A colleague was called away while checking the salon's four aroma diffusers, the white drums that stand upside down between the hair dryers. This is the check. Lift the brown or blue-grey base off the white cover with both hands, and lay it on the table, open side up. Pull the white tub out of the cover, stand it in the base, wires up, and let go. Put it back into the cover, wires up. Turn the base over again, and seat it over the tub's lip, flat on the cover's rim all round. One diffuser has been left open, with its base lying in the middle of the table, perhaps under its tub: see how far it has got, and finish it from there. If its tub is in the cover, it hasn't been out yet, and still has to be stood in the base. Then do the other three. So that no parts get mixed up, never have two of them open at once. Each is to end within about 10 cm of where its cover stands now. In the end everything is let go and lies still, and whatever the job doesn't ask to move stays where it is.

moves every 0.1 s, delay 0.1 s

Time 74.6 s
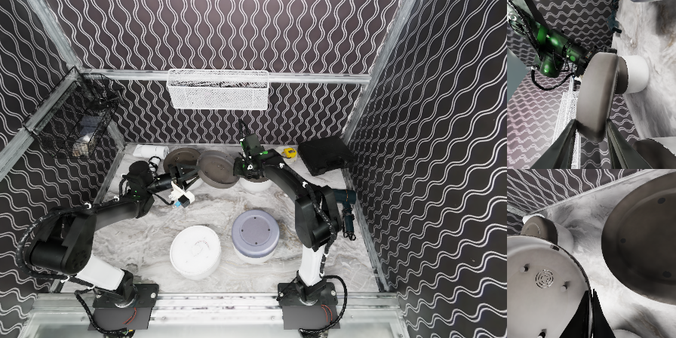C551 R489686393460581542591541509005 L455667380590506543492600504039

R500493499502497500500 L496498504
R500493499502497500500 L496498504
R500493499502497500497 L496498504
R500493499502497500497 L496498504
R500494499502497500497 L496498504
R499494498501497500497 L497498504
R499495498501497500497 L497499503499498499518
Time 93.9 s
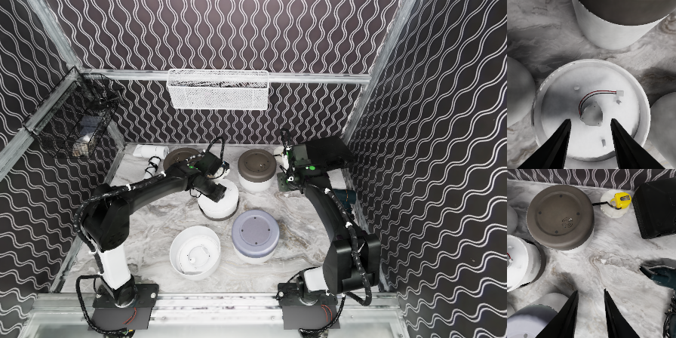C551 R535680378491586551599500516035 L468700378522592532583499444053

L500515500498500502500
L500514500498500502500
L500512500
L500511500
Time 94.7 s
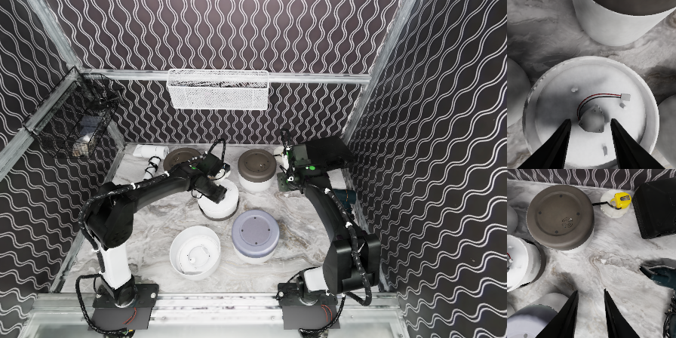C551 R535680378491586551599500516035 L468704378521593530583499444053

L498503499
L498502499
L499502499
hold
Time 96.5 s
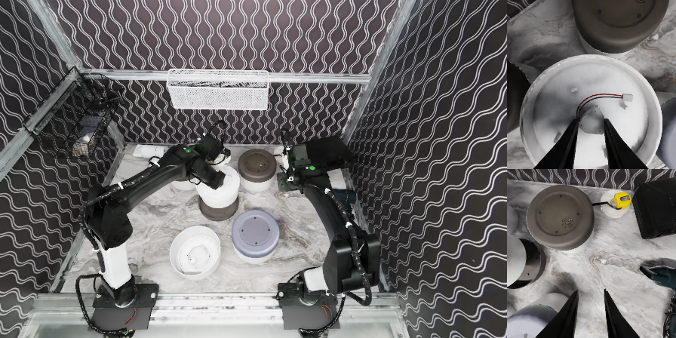C551 R535680378491586551599500516035 L470680380522592532583499444034

L490484475497503502490
L486492461498505502490
L485488449500507500490
L485479438503510497490
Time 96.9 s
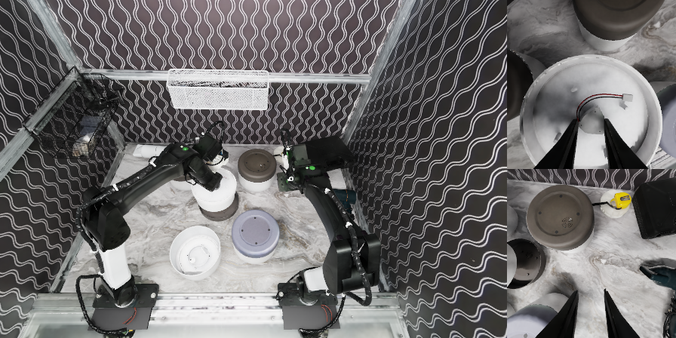C551 R535680378491586551599500516035 L466683372518595525582500443034

L487473436506512495490
L487475434506514494490
L487480434506516495490
L488484436505518495490
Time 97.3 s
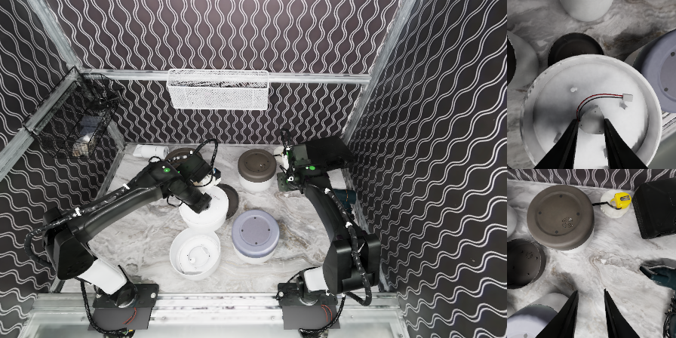C551 R535680378491586551599500516035 L460679347521595523574500433034

L487487438504519496490
L488489445503518497490
L488491450502517498490
L490496463501513498490
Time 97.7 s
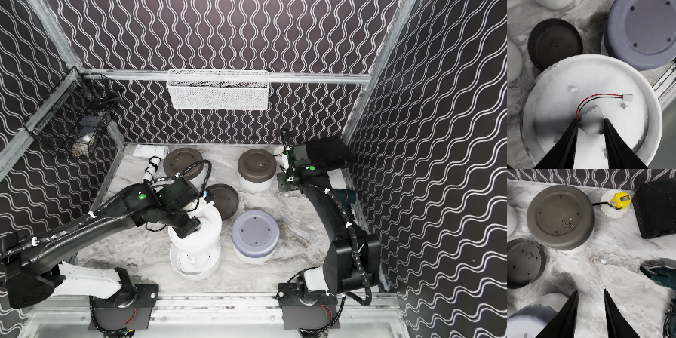C551 R535680378491586551599500516035 L456678330527594522562500422034

L492501474501510498490
L495505486501506498490
L498505493501504498490
L502501497502504496490
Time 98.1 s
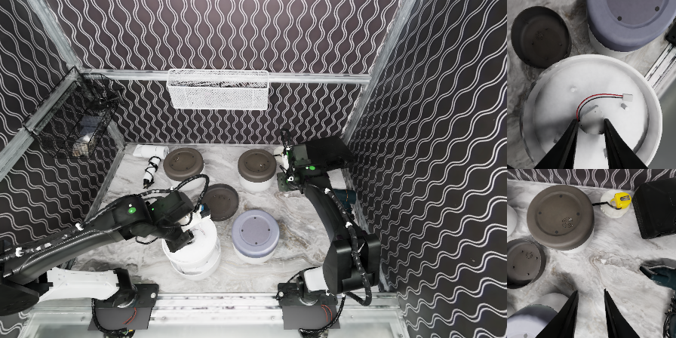C551 R535680378491586551599500516035 L453681323526595518556500417034

L504496499503503495490
L505492499503503494490
L504490499503503494490
L504490499503503495490
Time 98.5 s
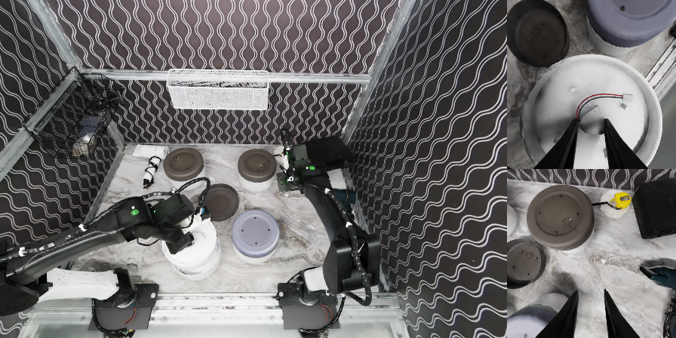C551 R535680378491586551599501516035 L453683322526595518556500417034

L503490499503503495490
L503491498503503495490
L503492499502503496490
L502495499501502497490
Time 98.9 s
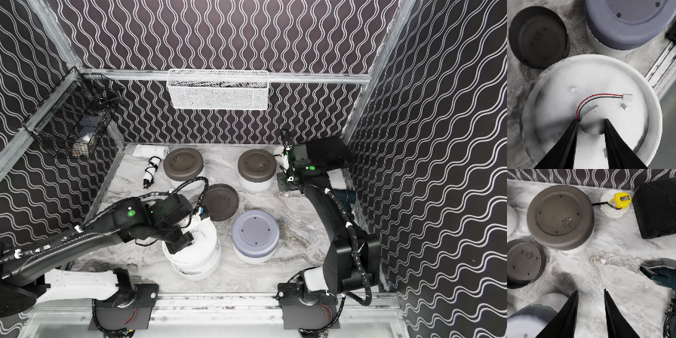C551 R535680378491586551599501516035 L453681322529594519555501416034

L502499500
hold
hold
hold
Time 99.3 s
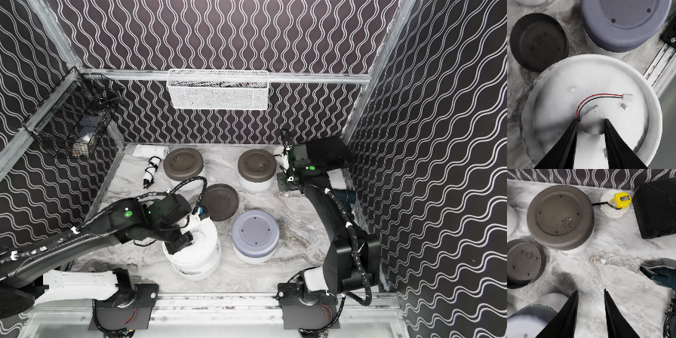C551 R535680378491586551599500516035 L454680322531593519553500415034

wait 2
R494504501500499500500 L500503500500498499490
R488507502 L499506500499495498490
R474515504501497500500 L499513499499492496490
R463523505501496500500 L500517500498489494490
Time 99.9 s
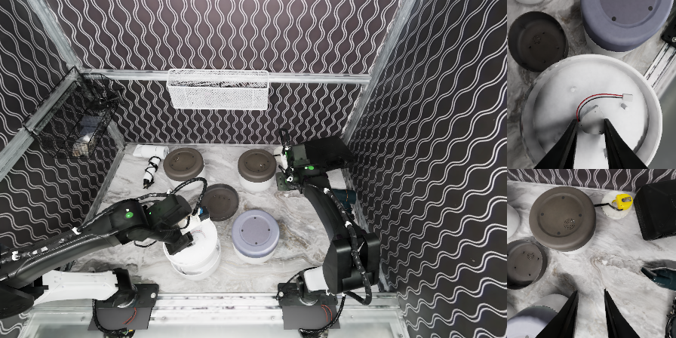C551 R533680378490585552599501517035 L454682322531593519554499416034

R452533507502496501500 L502521500498490494490
R447539508502498501500 L504522501498492494490
R443540511503500502500 L506523501499494495490
R441538514505501502500 L506522501499495495490
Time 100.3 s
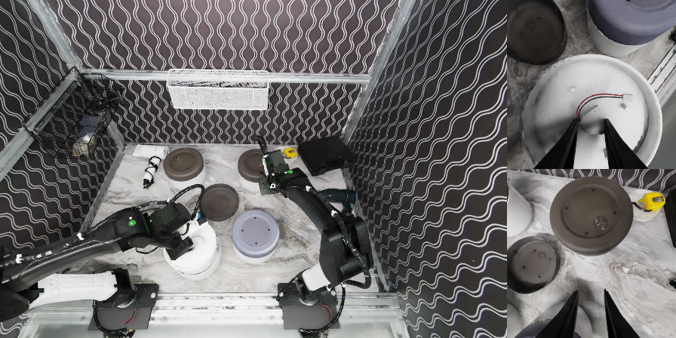C551 R513691380484585551596502526035 L452692321532593519560496420034

R444535515506503503500 L507517502500496495490
R447534514506505503500 L507512503500497495490
R457528513506506504500 L507507503500497496490
R463521513506506504500 L506505503500498497490
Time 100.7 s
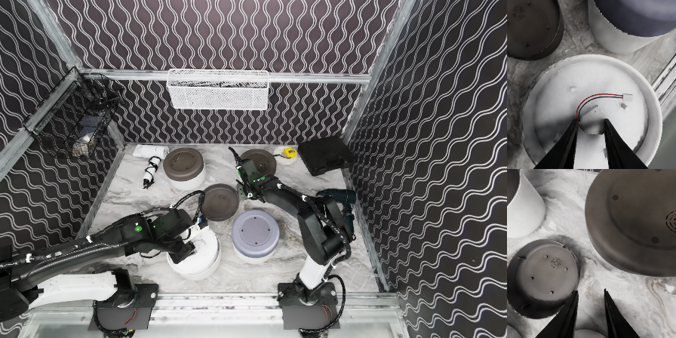C551 R494704382482583552596503528035 L453698321533592519561494421034

R477508513506506503500 L504503502500498497490
R486500512506505503500 L502503501
R495496509505504502500 L501501500
R499497505503503500500
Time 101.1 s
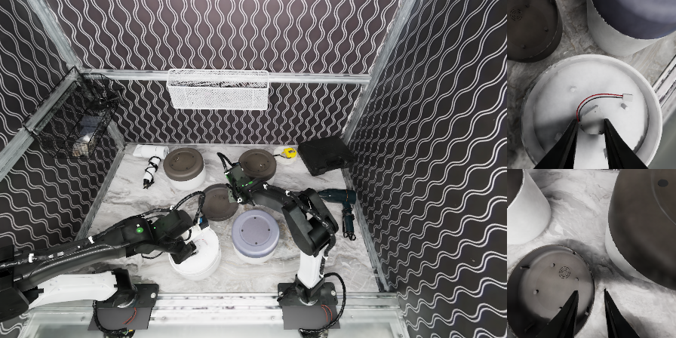C551 R488706384481581555597506525035 L454699321535592519561493421034

R500499503
hold
hold
R502503500
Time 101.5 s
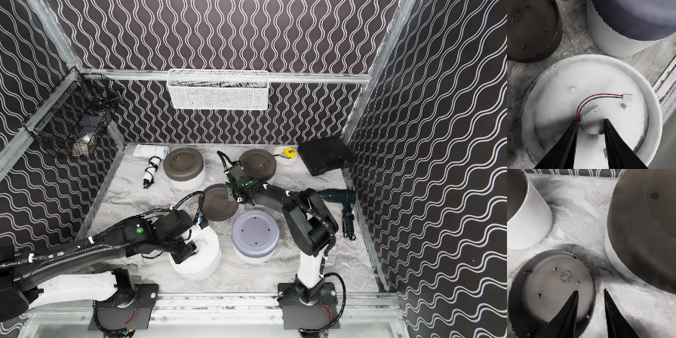C551 R487705385481580557597506524035 L454698321536591520562493422034

R501503499
R501502499
hold
hold
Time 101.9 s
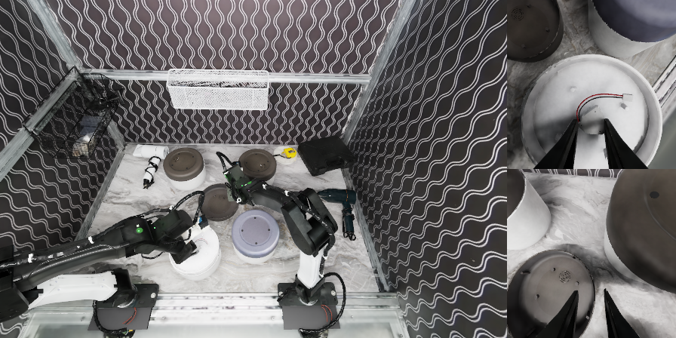C551 R488706385482580558597505523035 L454698321536591520562492422034

hold
R501504499 L499501502500498501490
R501507498499500499500 L498501503500496501490
R501513497498500498500 L497502505500492501490
R501518496496500498500 L496502507500489501490
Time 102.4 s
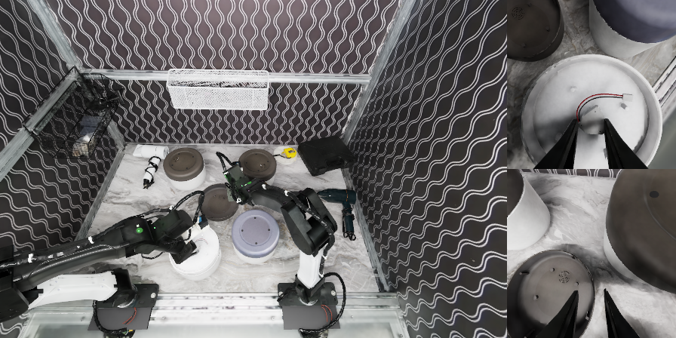C551 R488707386483580557597504523035 L454698321536591520564491424034

R502522495496499497500 L496503507501490502490
R502522494495499497500 L496504507501493503490
R502517495496499498500 L497504506501495503490
R502516494497499498500 L497506505501498504490
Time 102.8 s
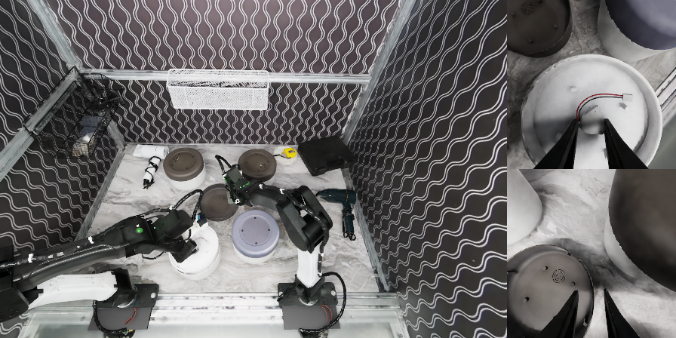C551 R488712385485582555597502523035 L454698322534591522569491429034

R502514495497499498500 L498507504501500505490
R502515494497500498500 L498507504502502505490
R503513494497500498500 L498506503502502504490
R503513494497500498500 L498505503503504505490
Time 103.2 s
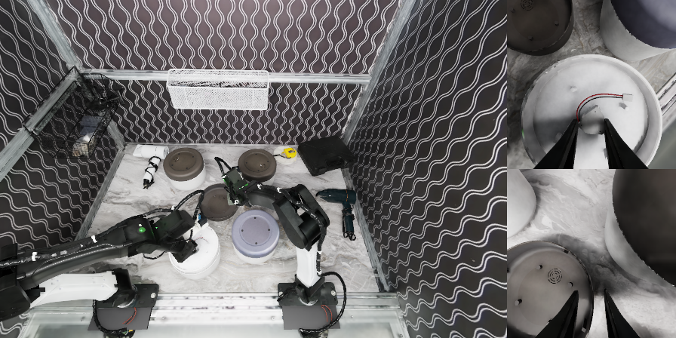C551 R488715385487584553597501523035 L453699322532592522570492429034

R504512495497499498500 L498506503503506505490
R504513495497499498500 L498506503503508506490
R504512495497499498500 L499507503503509506490
R503510495 L499507502503509506490
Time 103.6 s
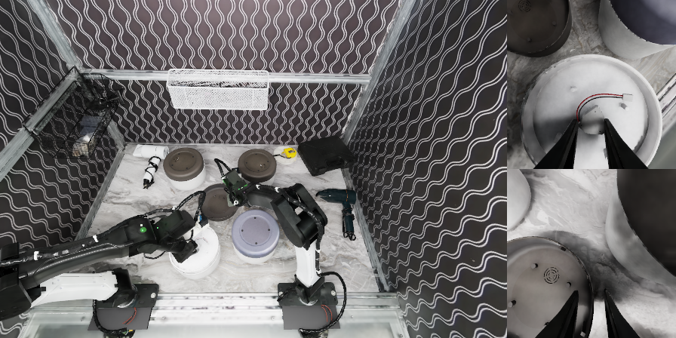C551 R488717384488585552597501523035 L453700322532592522567494426034

R503508495 L499505502503507505490
R503507496 L498504502502505504490
R503506496 L498503502502503504520
R503506495 L498503502502503504520
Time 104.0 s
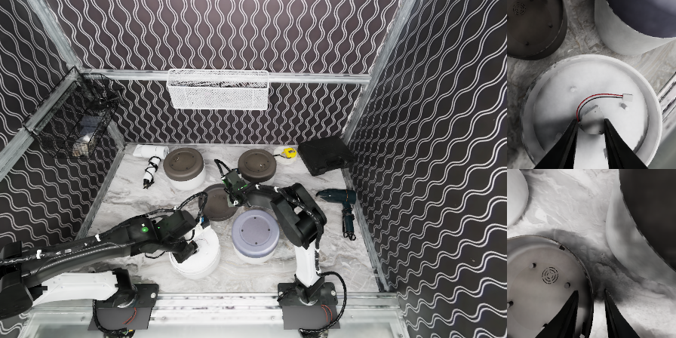C551 R488718384488585551597500523035 L453701322531593521564496423036

R503506495 L498503502501502504515
R503506496 L498503502501502503500
R502504497
R501502498
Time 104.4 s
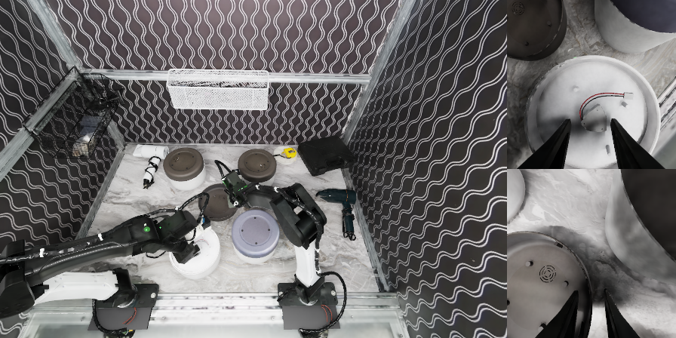C551 R489719383488585551597500523035 L453702323529593522562499422053

R501502499
hold
hold
hold
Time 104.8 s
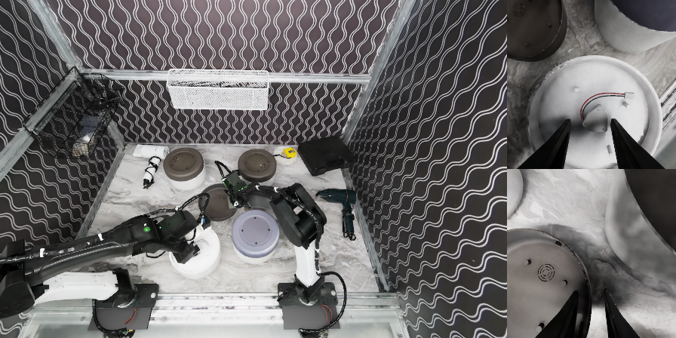C551 R489719383488586550597500523035 L453702323529593522562500421053

L500492500501499497500
L500485499503500495500
R500500500500500500466 L500471499506500489500
R500500500500501500466 L499458499509500483500
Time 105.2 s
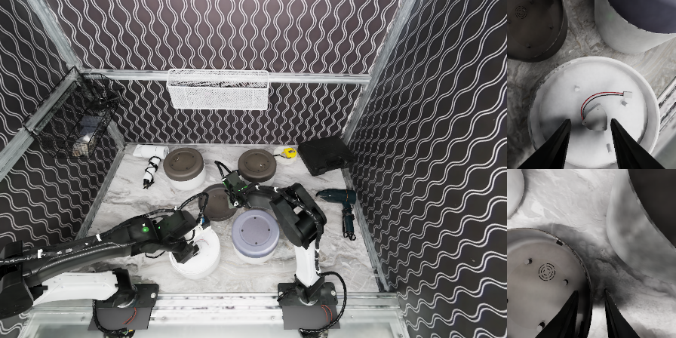C551 R489719383488586550597500524014 L453699323532592524562499421053

R500499500500501500488 L498453502512501481500
R502501498 L498454505512502481500
R502500498 L496466512512505485510
R502498499 L496475518512507488510
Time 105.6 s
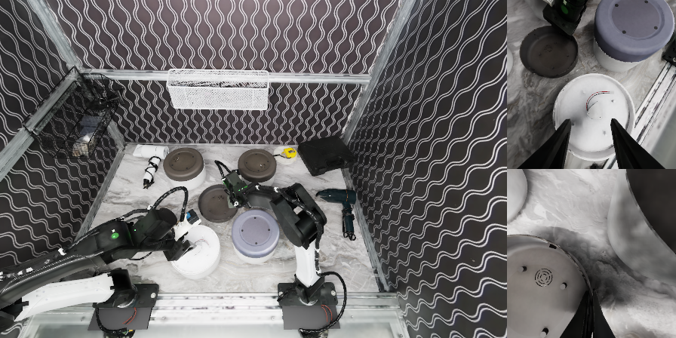C551 R488719383487585551597501524005 L452686324547581535561498421056

R503487499 L498478525516512489506
R502476499 L499481527520516490500
R502460499 L499479532528521491500
R499443502 L500475534535525492500
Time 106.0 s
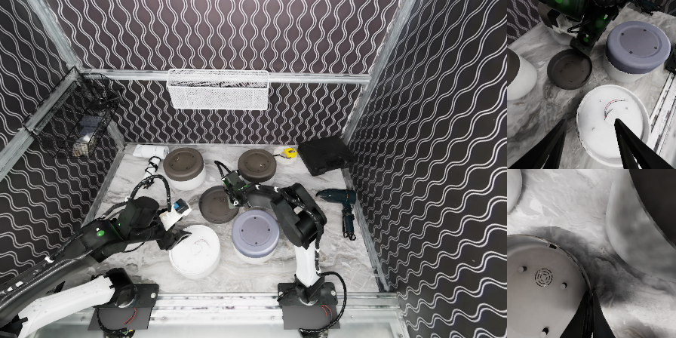C551 R489719382490587548597499524005 L447680334555571544558505419063

R496426506504501504497 L502469537544528495500
R495415509506501506497 L503464539551530497500
R495416510504501510497 L504461539557532502500
R497424509501502513497 L503458540562533505500
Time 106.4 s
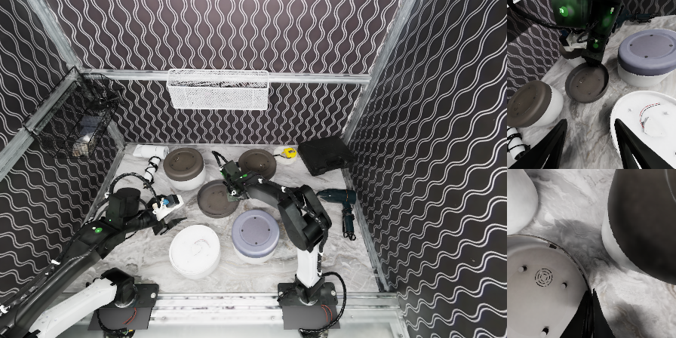C551 R489704383490588547597498524005 L443675347565551556544534417063

R498440510497502518497 L503460538565533510500
R499451512495502522497 L502460536567532512500
R496461513495502526497 L503460530566530514500
R492466515496501528497 L503460526565528514500
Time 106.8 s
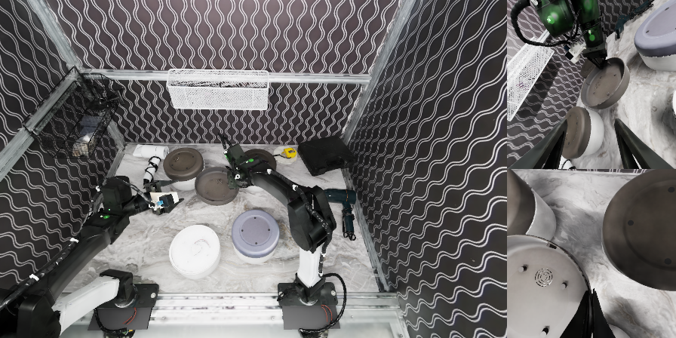C551 R489692387481588543597511521005 L440670363575529559519576438063

R487469515497499529497 L507463521559525514500
R483469517499498529497 L509465520555523513500
R482469517502498525497 L513469515544518509500
R482471516504497521497 L514477511534514507500
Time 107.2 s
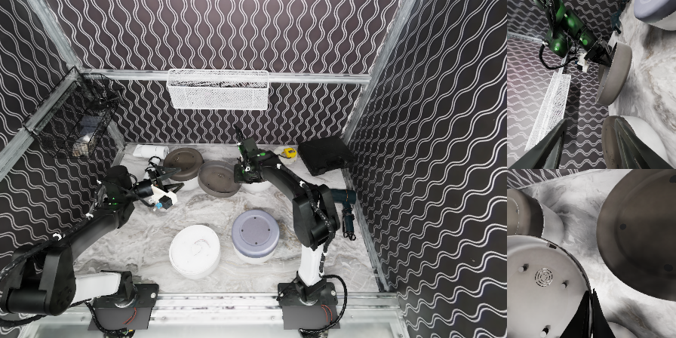C551 R490690390462585536593534515005 L441664375585511551497599484063

R483474513504497516497 L514485505523509504500
R485477511505498512497 L514490502515506502500
R488478510505499510497 L512492499509505500500
R490477510506499508497 L508493499506503499500
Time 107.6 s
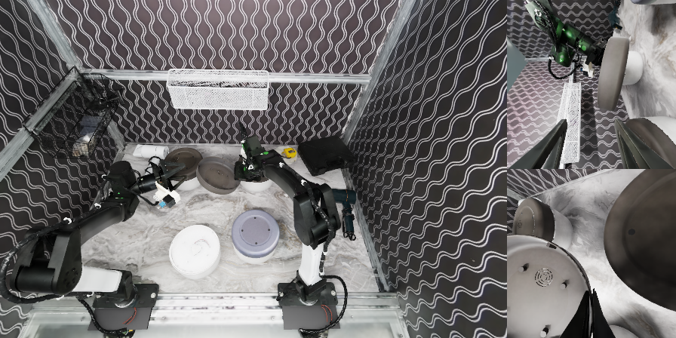C551 R488690391456583534590541516005 L443663377588507547492600499063

R491477510506499508497 L504494500504502499500
R492478509505500507497 L503494500503502499500
R493479509505500506497 L502496499
R495482507504500505497 L502496499
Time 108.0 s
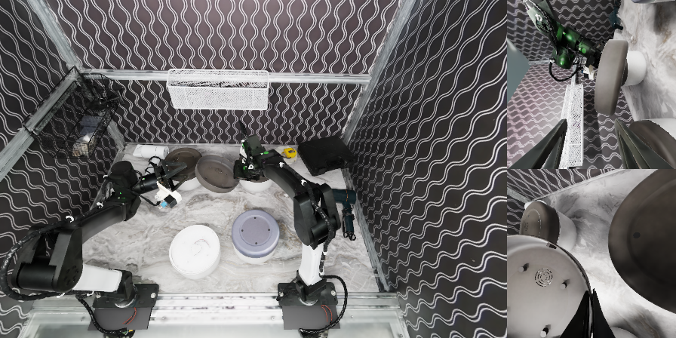C551 R487688392453581535588544517005 L444663377588506547492600502063

R497488504503500503497 L502495499
R500494501 L502496499
R501496500 L502497498
R501497499 L502498498
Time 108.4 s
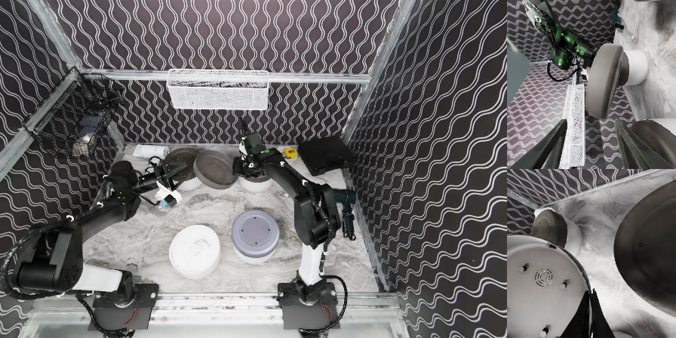C551 R486685394450578537587546518005 L444662377588505547493600504063

R501497499 L501500498
R501497499
R501497499
R501497499
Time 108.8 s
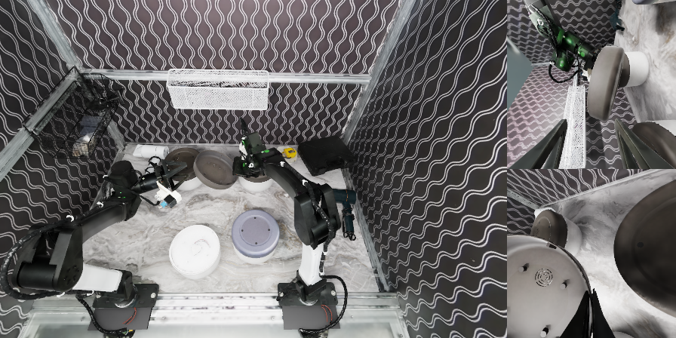C551 R486685394450578537587546518005 L445661377589504545493600505063

R501497499
R501497499
hold
hold
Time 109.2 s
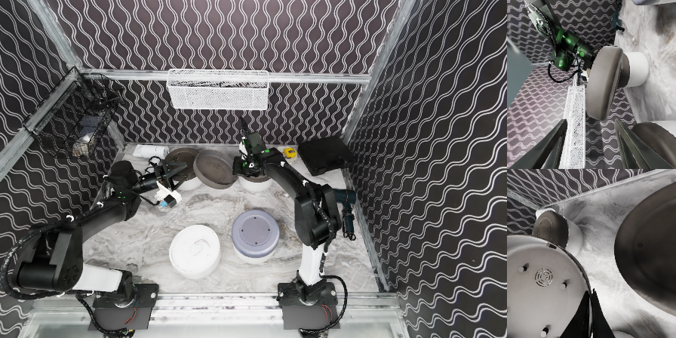C551 R486684394450578538586547519005 L445661377589504545493600504063

hold
R501502500
R501502500
R501502500
R501502500
R500502500
R500502500
hold
L503501501
L505502502501500501500
L511504503
L514505505502499502500
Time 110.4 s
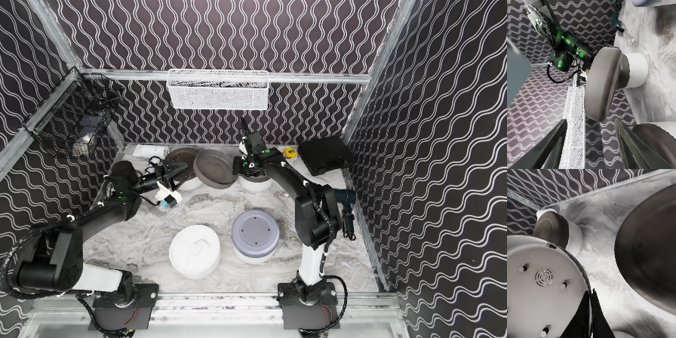C551 R486684394450578538586547519005 L446662376590505544493600504063

L511503506503498502500
L508500507504498502500
L507499508505498502500
L508498507506498502500
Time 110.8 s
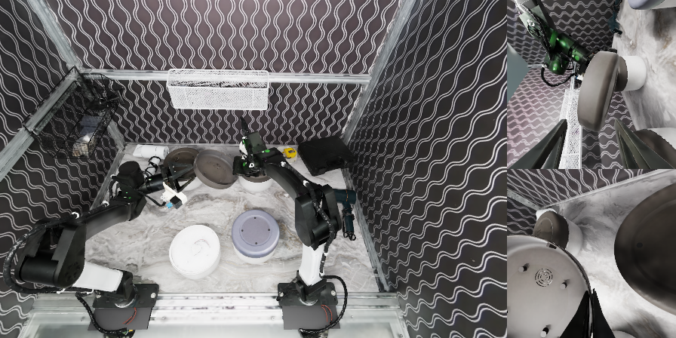C551 R486684393450578538587546519005 L450664377590506544492600502063

L508499506505498502500
L508498506505498502500
L508499507505498502500
L506498506505498502500
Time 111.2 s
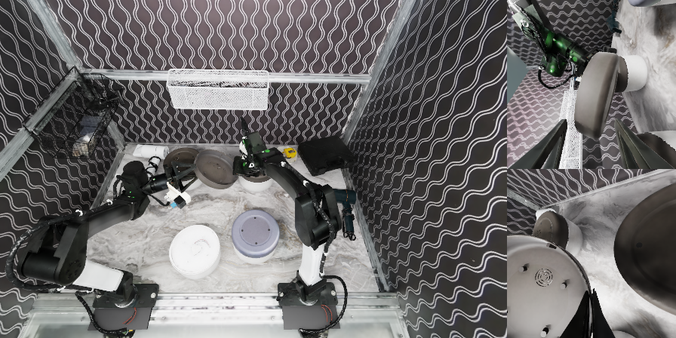C551 R486684393450578538587546519005 L452665378589507544491600504063

L503498505505498501500
L501496505505499501500
L501496504504499501500
L501497503504499501500
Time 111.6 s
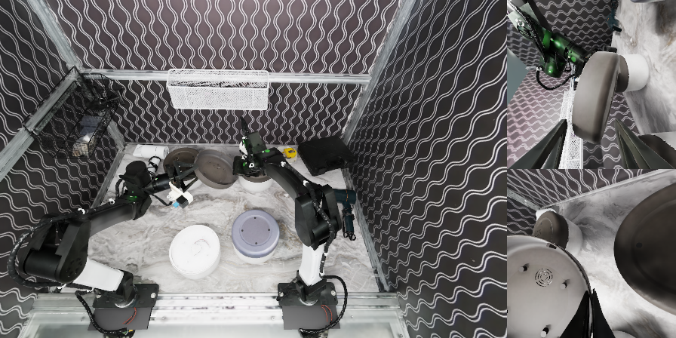C551 R486684394450578538587546519005 L453665378589507545490599505063

L501497503504499501500
L501497502503499501500
L501498502
hold
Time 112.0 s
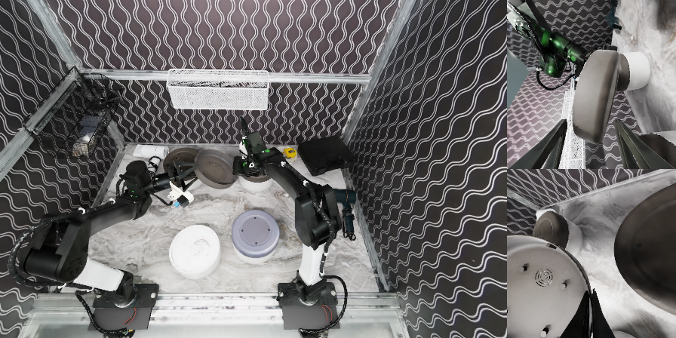C551 R486684394450578538587546519005 L454665379589506546489599507063

hold
hold
hold
L500500500499500500463
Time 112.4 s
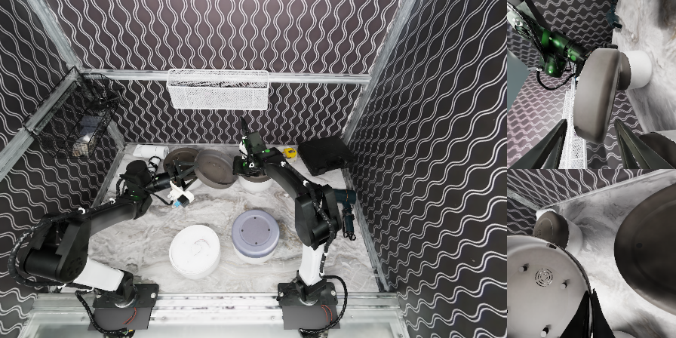C551 R486684394450578538587546519005 L454664379588506546489599508063

L500500500499501500463
L500500500499501500481
L500500499500501500486
L500500499500501499486
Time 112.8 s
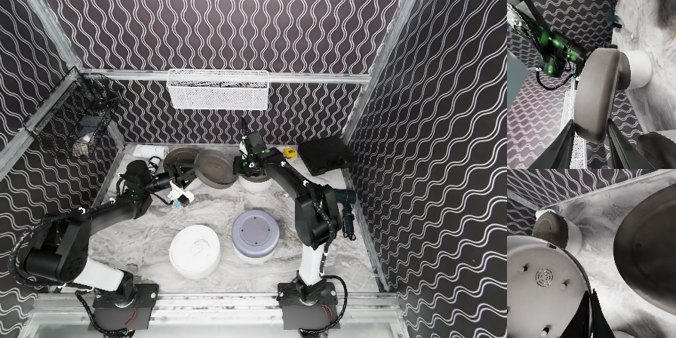C551 R486684394451578538587546518005 L454665379588506546489599508041

L500500499500500499486
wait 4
R499500499500499500531
R500501499500500500531
R501501499500500500521
R502502500
R506496500
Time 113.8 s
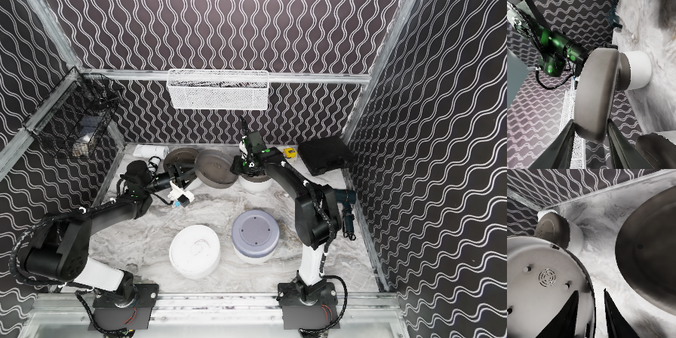C551 R486683394449577538586547519034 L454665379589506546490599507041

R509490500
R514480501
R519473502
R526472498500500497500 L499498498497501500490
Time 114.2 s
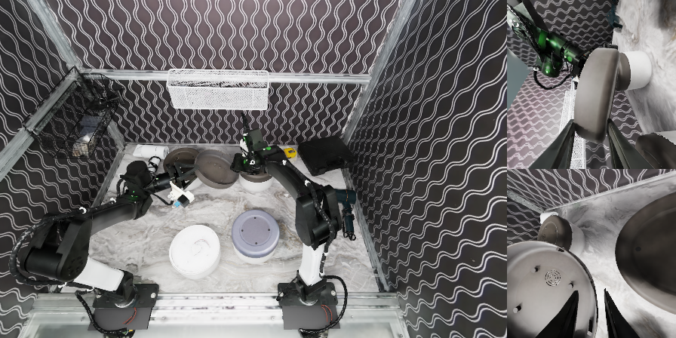C551 R487679395449577539586548519034 L454665379589506546490599508041

R530475493500500495500 L499498496495501500490
R535483485500500491500 L497496489485500498490
R539484479502500489500 L495492483477500497490
R546482476505500487500 L492488475466499495490
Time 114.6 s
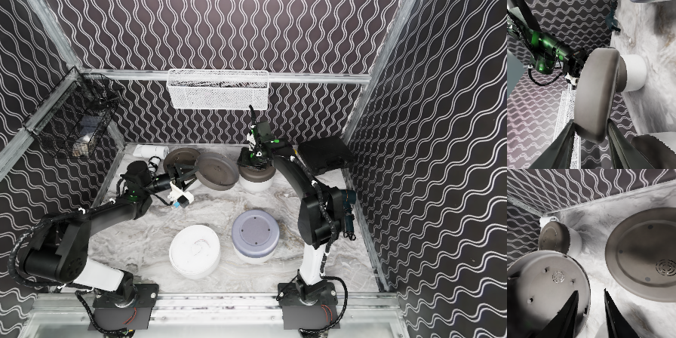C551 R495673395452579539588544518034 L454665377589509545491600498041

R552485474507501484500 L491488470457499493490
R558492472506502481500 L488492466445497491490
R560497472504502479500 L487496462437495490490
R561498472503503478500 L486503456428493489490
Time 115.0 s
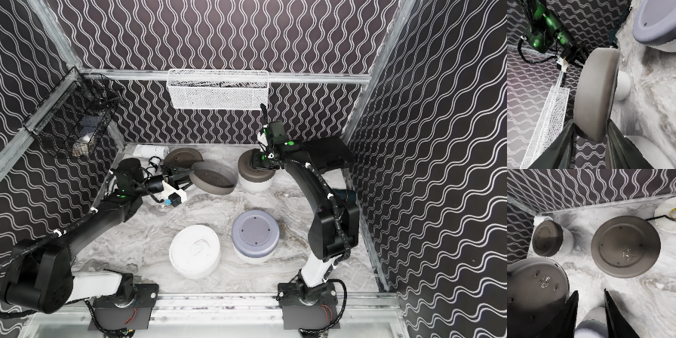C551 R506668390460579546592534520035 L451661369589519542497593464041

R561498472502503478500 L485507450422491488490
R558498471501503478500 L484512445417488487490
R555499472500502479500 L484515440414486486490
R547501474499502481500 L485518437412483486490
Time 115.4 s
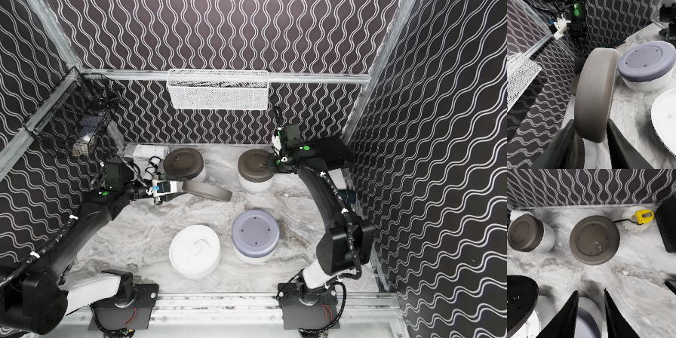C551 R522665384475582551597517518035 L446662358587535534513549414041

R541503476498502483500 L486517435412481485490
R530504481498501487500 L488517435415479484490
R522505484498501490500 L489516436418477484490
R516505487498501493500 L491518438422476483490
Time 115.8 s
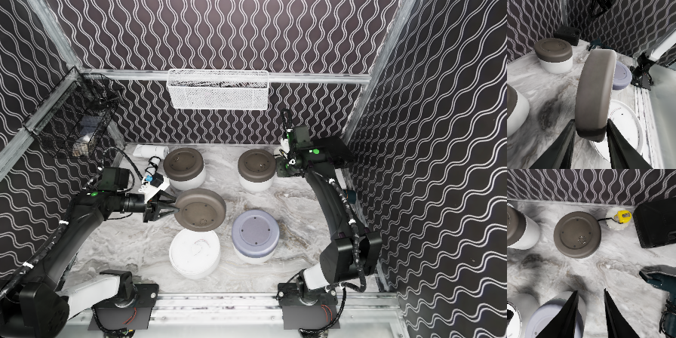C551 R531664381486584552598506517035 L441669344586547520536473411040

R512505488497501494500 L492522440425475483490
R511504489498501495500 L494523446432476483490
R511503490498502496500 L496521452439477483490
R510503490498502496500 L499517461450480484490
